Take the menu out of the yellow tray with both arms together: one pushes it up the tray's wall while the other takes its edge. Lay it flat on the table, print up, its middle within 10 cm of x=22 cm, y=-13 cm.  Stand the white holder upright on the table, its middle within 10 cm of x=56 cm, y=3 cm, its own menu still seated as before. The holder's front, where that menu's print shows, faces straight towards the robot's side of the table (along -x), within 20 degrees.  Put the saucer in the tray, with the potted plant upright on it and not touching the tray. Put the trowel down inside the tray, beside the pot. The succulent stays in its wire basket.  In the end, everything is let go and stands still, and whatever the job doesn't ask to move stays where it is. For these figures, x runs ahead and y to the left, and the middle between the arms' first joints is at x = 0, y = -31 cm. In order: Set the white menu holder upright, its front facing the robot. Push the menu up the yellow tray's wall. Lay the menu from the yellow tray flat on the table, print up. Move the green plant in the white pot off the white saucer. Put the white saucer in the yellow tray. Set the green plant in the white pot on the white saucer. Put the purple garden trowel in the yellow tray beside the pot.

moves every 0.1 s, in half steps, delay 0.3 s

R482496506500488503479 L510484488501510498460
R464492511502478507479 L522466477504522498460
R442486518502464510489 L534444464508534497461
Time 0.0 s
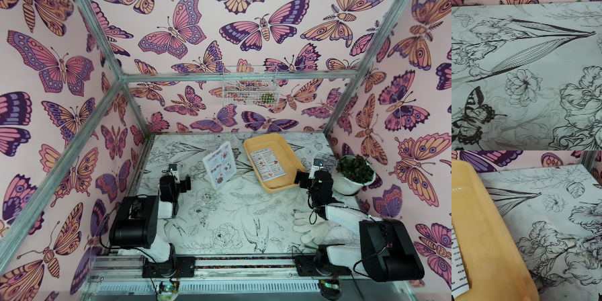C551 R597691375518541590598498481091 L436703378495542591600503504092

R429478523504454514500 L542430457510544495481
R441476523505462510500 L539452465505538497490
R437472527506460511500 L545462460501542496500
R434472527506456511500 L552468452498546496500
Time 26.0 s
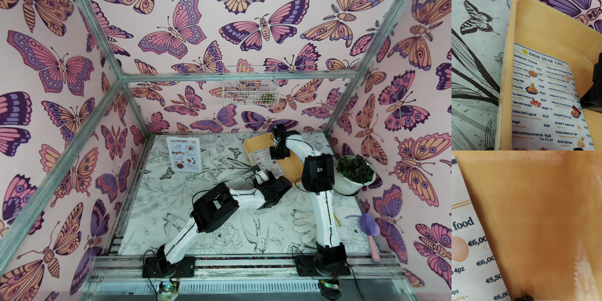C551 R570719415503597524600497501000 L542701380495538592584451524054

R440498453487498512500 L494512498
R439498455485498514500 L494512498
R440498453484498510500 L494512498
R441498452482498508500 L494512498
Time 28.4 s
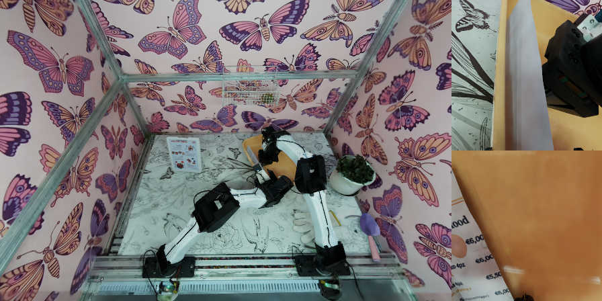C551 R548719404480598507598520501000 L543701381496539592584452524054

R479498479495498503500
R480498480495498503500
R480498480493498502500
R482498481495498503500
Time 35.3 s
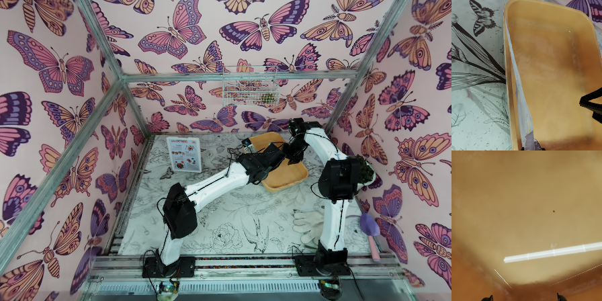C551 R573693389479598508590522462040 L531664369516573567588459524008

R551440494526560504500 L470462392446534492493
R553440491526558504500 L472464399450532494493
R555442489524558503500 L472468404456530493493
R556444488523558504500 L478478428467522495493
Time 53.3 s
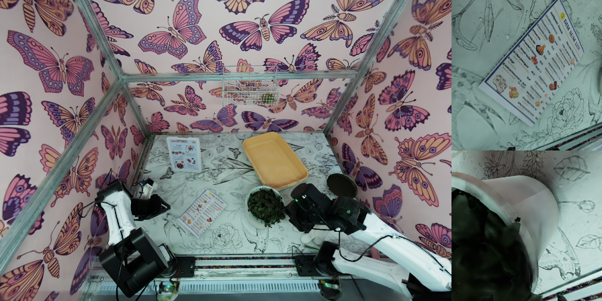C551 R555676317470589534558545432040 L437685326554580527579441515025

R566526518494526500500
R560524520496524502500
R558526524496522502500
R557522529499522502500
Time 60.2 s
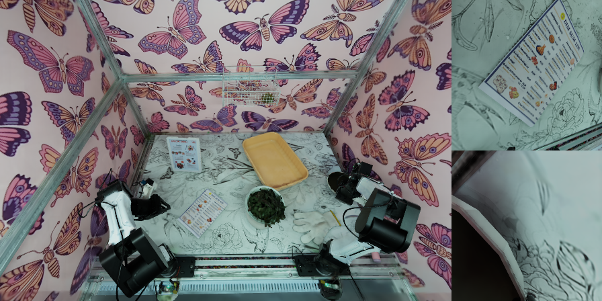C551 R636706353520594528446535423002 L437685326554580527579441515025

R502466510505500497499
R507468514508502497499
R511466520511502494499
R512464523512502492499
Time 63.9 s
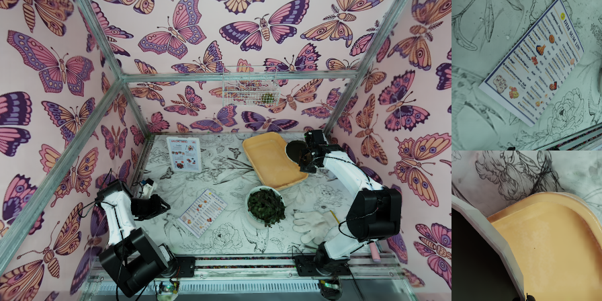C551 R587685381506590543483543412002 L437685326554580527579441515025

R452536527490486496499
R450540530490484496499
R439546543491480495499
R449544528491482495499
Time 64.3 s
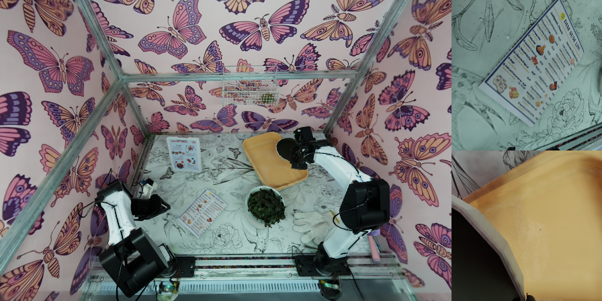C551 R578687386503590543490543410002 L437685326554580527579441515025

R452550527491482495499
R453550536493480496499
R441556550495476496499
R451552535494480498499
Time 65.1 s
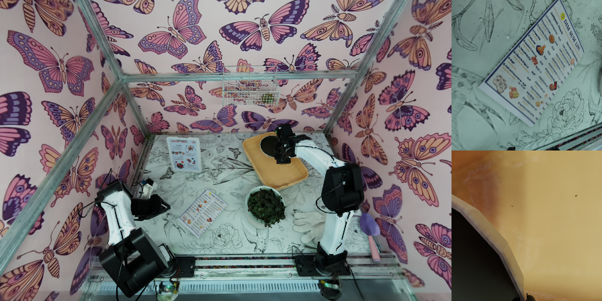C551 R563696399498591541503542409002 L437685326554580527579441515025

R479614506494488498499
R489600498496492499499
R492590493494492498499
R492566493494492498499
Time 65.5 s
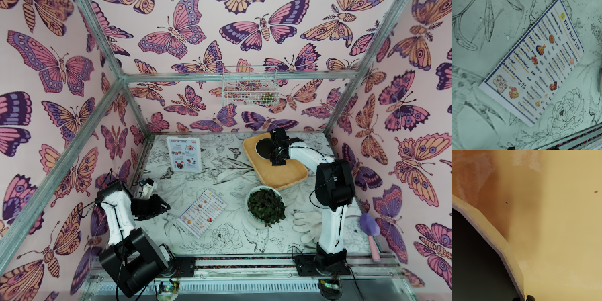C551 R560706403496591542507542409002 L437685326554580527579441515025

R494552492493492499499
R496544486491494498519
R497546482490494496519
R499546480490494496514
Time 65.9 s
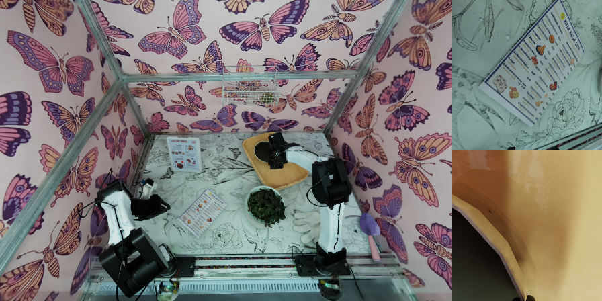C551 R559712404496590543507543410002 L437685326554580527579441515025

R500548479487494497500
R500546479487494497500
R499534483490496496500
R499494486494498498500
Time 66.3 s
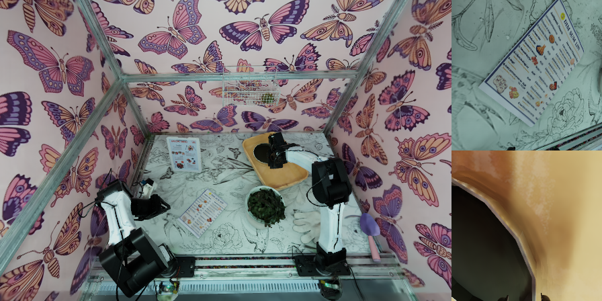C551 R559713404495590543508544410020 L437685326554580527579441515025

R498456493
R501416490500498500521
R502378486500498500521
R508370467506494502511
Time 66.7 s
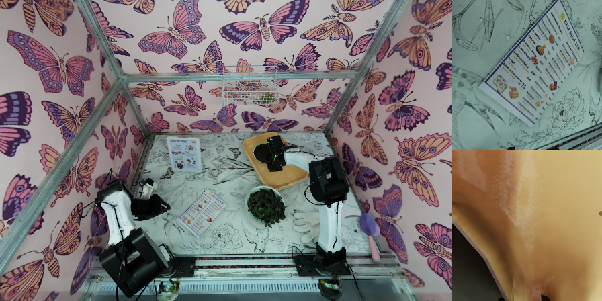C551 R559718402496592539510540409020 L437685326554580527579441515025

R511372448509490502500
R516396427507488504500
R518422415503486503500
R518438412502486501500
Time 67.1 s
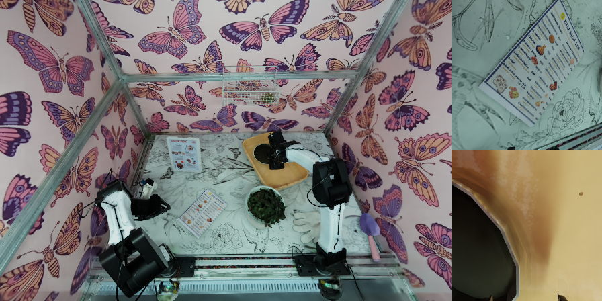C551 R559706398495592538513538409041 L437685326554580527579441515025

R518440415502486501500
R513446445504490501500
R513444445506490502500
R514446438506490502500
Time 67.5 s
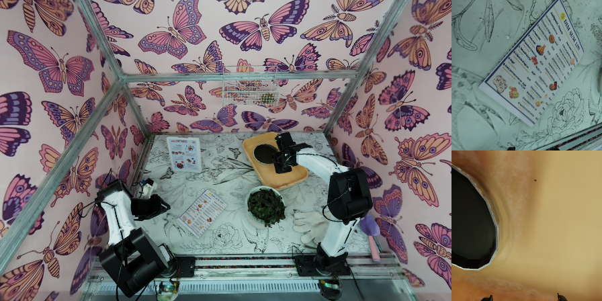C551 R562698384492593537519538409041 L437685326554580527579441515025

R518444418504488501500
R514448444504492501500
R513446442506490502500
R514452435503488503500
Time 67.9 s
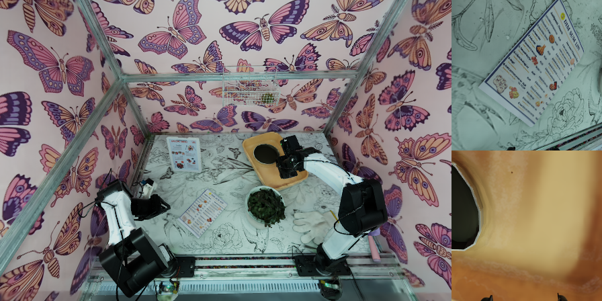C551 R564693374489592537524538411041 L437685326554580527579441515025

R518452415502486501500
R514454438504490501500
R514452438504490501500
R515458431502490501500
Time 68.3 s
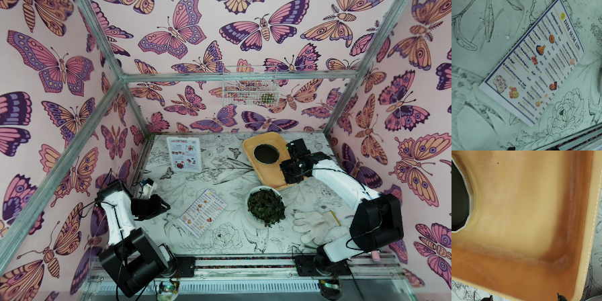C551 R565687365487592537529539413041 L437685326554580527579441515025

R517456414500488500500
R514462432502492501500
R512462431502490501500
R510466424499488502500
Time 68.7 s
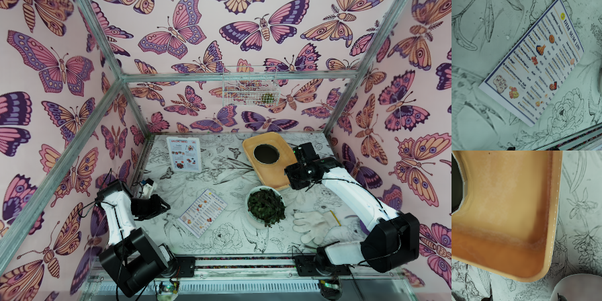C551 R567681356484591538534541415041 L437685326554580527579441515025

R509462410497484500500
R500458402500482500500
R490462399500480500500
R484468399500478500500
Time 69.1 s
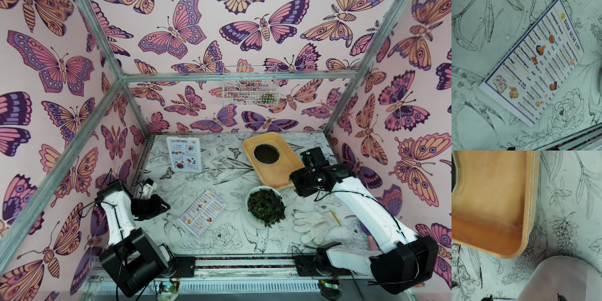C551 R569676346482591537539542418041 L437685326554580527579441515025

R473478405497478500500
R468484414497482500500
R469490428497488500500
R481492446500496500500
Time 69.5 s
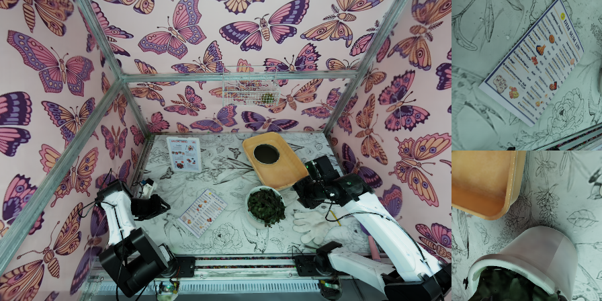C551 R564670332476590536550543425041 L437685326554580527579441515025

R487494463501502498500
R491494474503504500500
R492494482503504500500
R496494486504506501500
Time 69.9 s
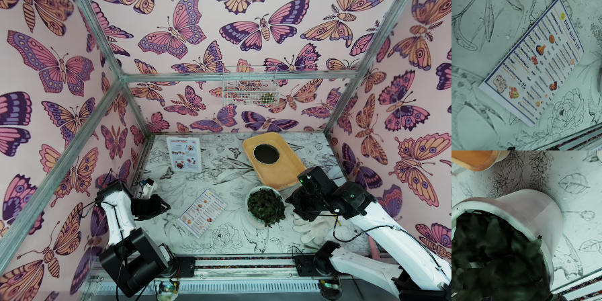C551 R557670321471591531560542432041 L437685326554580527579441515025

R498494490504506501500
R499494492504506501500
R498492493504506501500
R495492493504506501500
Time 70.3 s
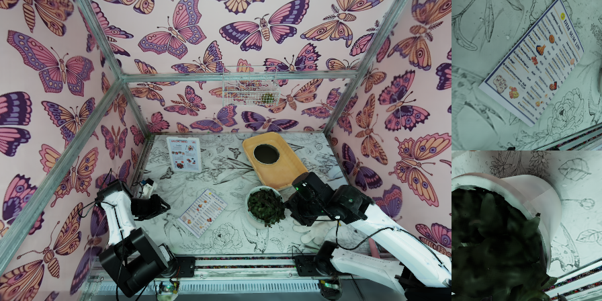C551 R554670318471591529563541434041 L437685326554580527579441515025

R498492496503506503500
R503492500503508503500
R506490505503510503500
R506490505504510501500
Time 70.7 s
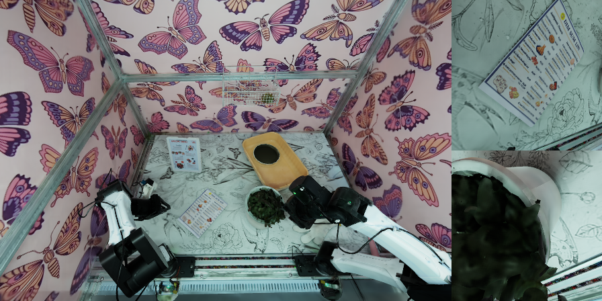C551 R552670316470591529564541435041 L437685326554580527579441515025

R506490505506508502500
R507490504506508502500
R507490504505506504500
R506490502503504503500
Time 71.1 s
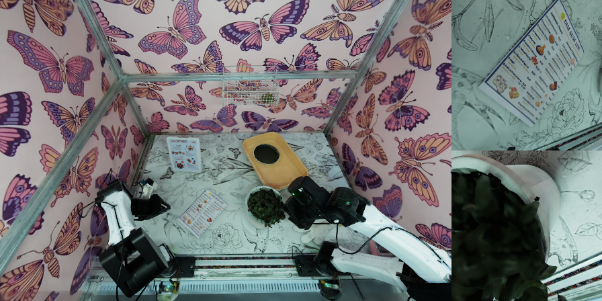C551 R552671316471591529564541434041 L437685326554580527579441515025

R503494503
hold
hold
R500522500
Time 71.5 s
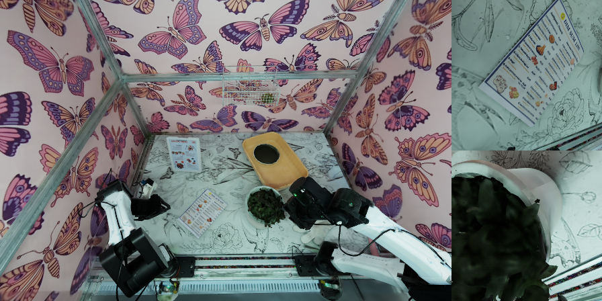C551 R553670316471590531562543434041 L437685326554580527579441515025

R500548500
R499572502
R493580508
R483564517
R476552524505500507500
R472542526505500507500
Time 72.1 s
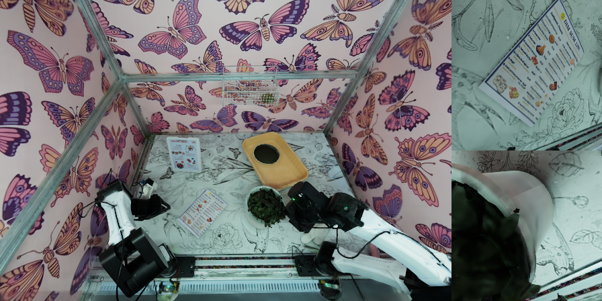C551 R554678315473591530562540433041 L437685326554580527579441515025

R473542525503500505500
R476538522
R480534520
R485524514
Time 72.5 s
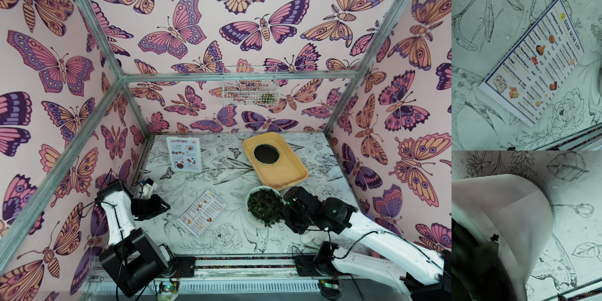C551 R552687318471591531561542433041 L437685326554580527579441515025

R491514508
R493506505
R496508502
R497508500500496500460
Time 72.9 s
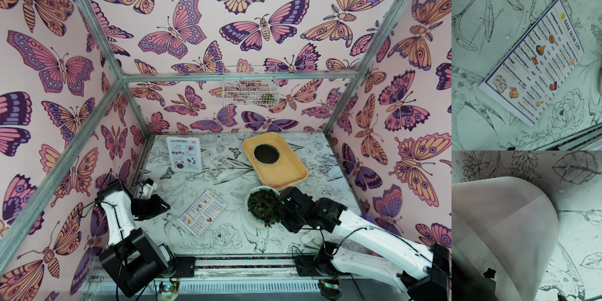C551 R550690320471591531561542433041 L437685326554580527579441515025

R500510500500496500460
R500508500500496500483
R498508499500498500488
R498506499499500502488
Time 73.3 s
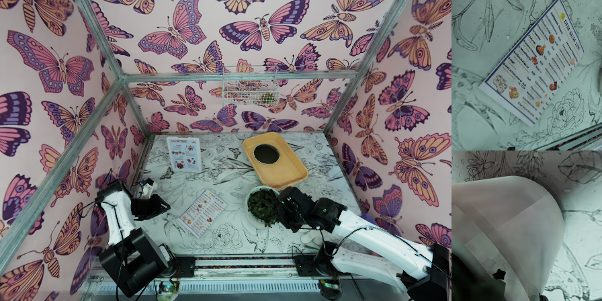C551 R549691320471590532561543433013 L437685326554580527579441515025

R498506499497500500488
R498480499
R498454499
R498410499
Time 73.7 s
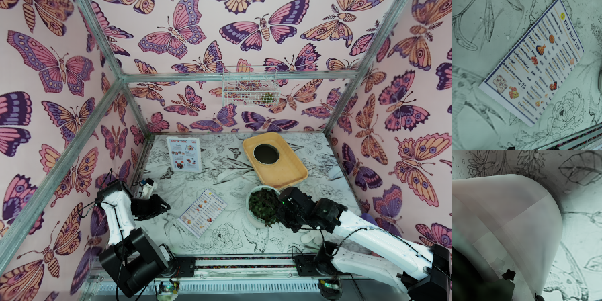C551 R549691320471590532561544434013 L437685326554580527579441515025

R498372499
R492348503506500508490
R481336515515500516490
R476372522520502520490
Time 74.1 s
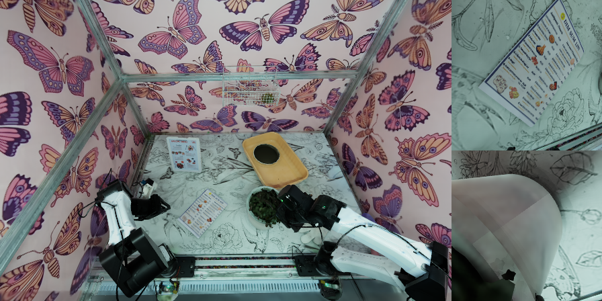C551 R551688319476593527564536432013 L437685326554580527579441515025

R479412519518502519490
R484444515514502515490
R484450515514502515490
R477446520517502517490
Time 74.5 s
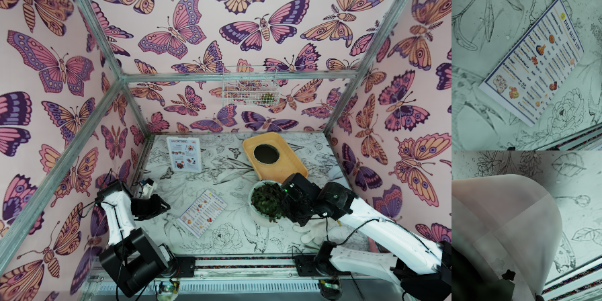C551 R551673318476594525564535432013 L437685326554580527579441515025

R472440523521502521490
R473442525521502521490
R478450523518502519490
R484464518514502515490
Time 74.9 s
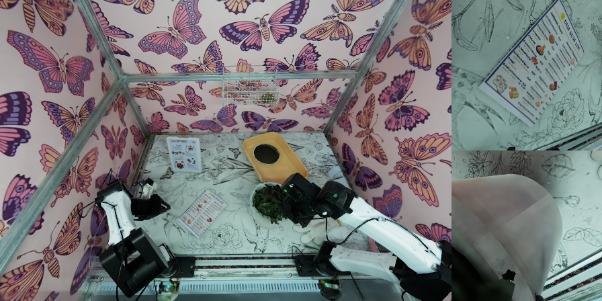C551 R552673317479595523565532431013 L437685326554580527579441515025

R491480513509502508490
R496494507
R499500504
hold
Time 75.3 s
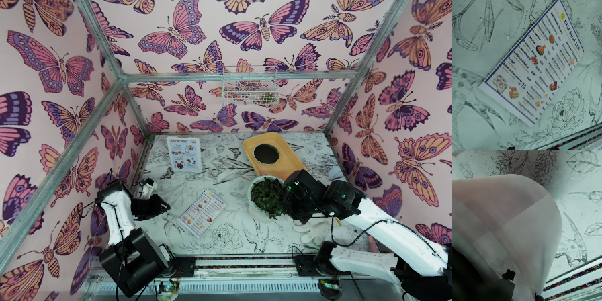C551 R550667320471591530561542433013 L437685326554580527579441515025

hold
hold
R502494531500504500490
R507488559500510500490
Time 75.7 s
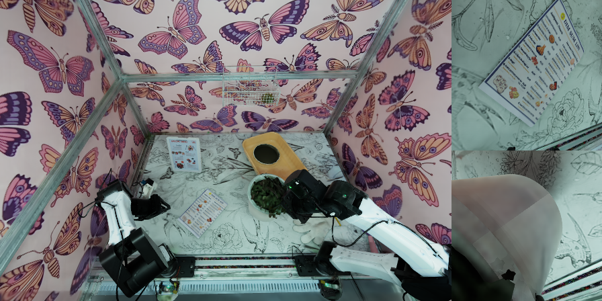C551 R550667320472591531561542433013 L437685326554580527579441515025

R504486562500508500490
R502484571501506498490
R499484571500504500490
R500482579499504502490
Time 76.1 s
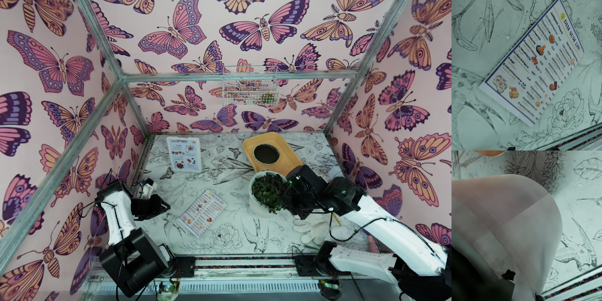C551 R551665327474591533556542428013 L437685326554580527579441515025

R499488562
R499492562499502502490
R499494565497502503490
R500494579495506503490
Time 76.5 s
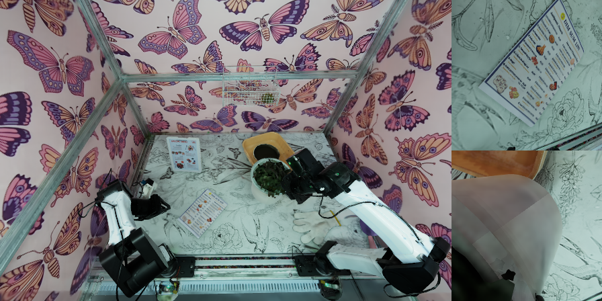C551 R553662339477590536550543425013 L437685326554580527579441515025

R500496564
R500500564497504503490
R499500565497504503490
R501502578497506503490
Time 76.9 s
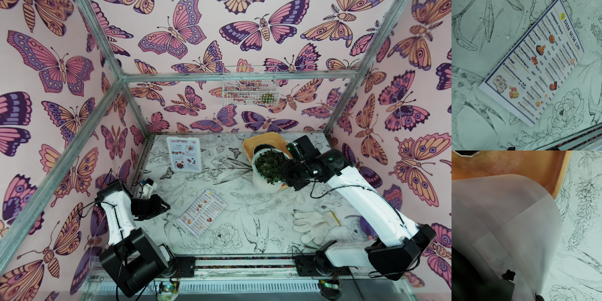C551 R554661351480591537545542421013 L437685326554580527579441515025

R502504565
R503508566497504503490
R502508568497504503490
R503508582497508503490
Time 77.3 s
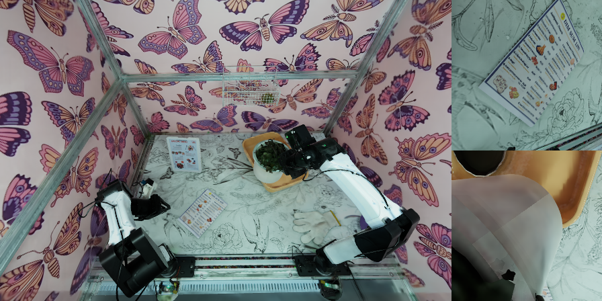C551 R555662362482591538540542419013 L437685326554580527579441515025

R503510564497506503490
R504514562497506503490
R505514565497508503490
R507514580497510503490
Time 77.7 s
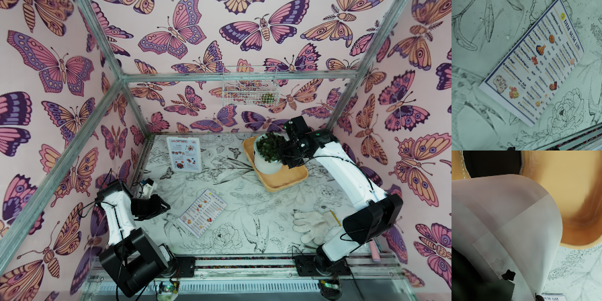C551 R557663374484591539536542417013 L437685326554580527579441515025

R506514563497510503490
R509520560496510502490
R510522562496512502490
R510522577497514503490
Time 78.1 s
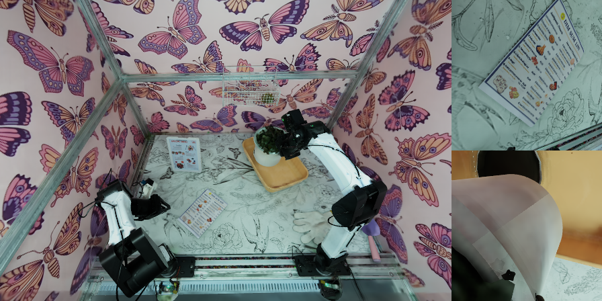C551 R557664386486590541532544416013 L437685326554580527579441515025

R509520560497512503490
R512536553496512502490
R513546543493512502490
R510548546495510503490
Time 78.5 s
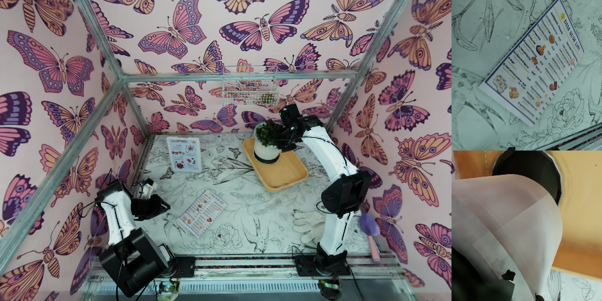C551 R558667398488590543526544414013 L437685326554580527579441515025

R507544543496508502490
R506540529499506502490
R504532517
R502528507
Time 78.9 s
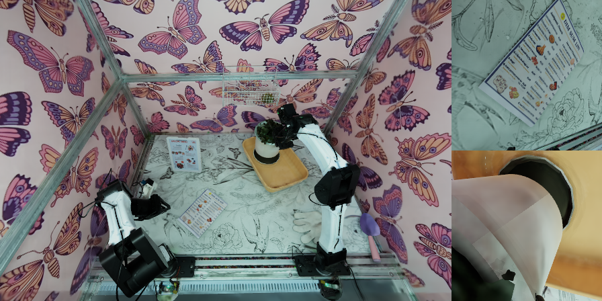C551 R559674404490591540522541412013 L437685326554580527579441515025

R503530503
R505526497
R504516495
R504510498
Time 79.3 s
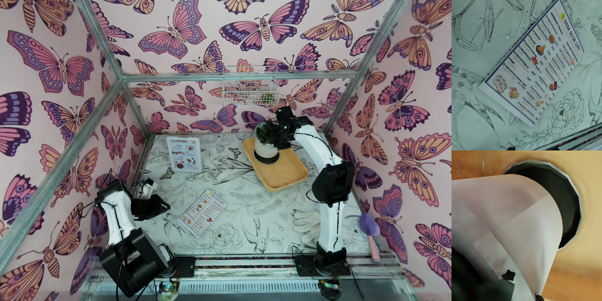C551 R559680407491591541521542412013 L437685326554580527579441515025

R505510497
R505506494
R505498494
R507490492
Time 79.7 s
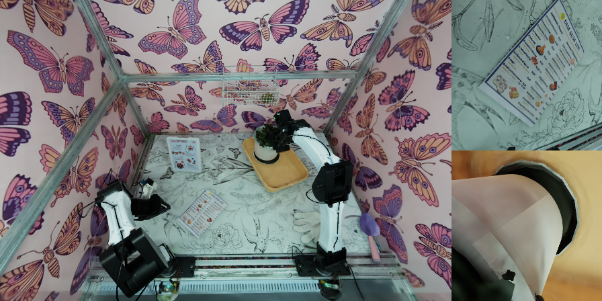C551 R559684407491591540521541411013 L437685326554580527579441515025

R505484494
R507484492
R508486491
R506486490
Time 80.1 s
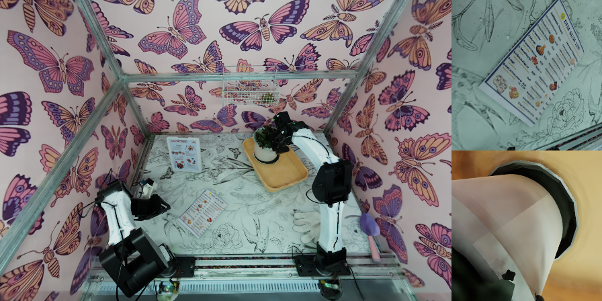C551 R559686407491591540521541411013 L437685326554580527579441515025

R506484490
R504480493
R501480496
R498486496
